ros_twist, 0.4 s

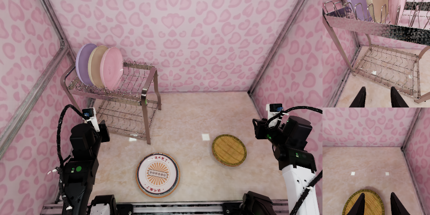R 298 -354 287, 89 1 -45, 1 -100 -1, 35. L 285 331 311, 93 13 -35, 13 -99 -1, 39. Camera -116 64 895, 64 0 -77, -1 -100 -1

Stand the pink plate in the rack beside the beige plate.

finished: true
